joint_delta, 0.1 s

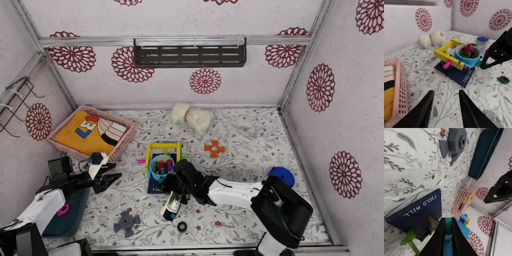R joints 50 94 47 6 -15 -116, 241 57 108, 28 74 -62, -4 65 76, 10. L joints 15 69 31 -12 60 45, 286 233 156, 54 -76 -37, -81 -58 0, 45. Camera -136 -55 900, 65 -1 -76, -2 -100 0

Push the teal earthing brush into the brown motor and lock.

R476514420757426556490 L500500500500500500501
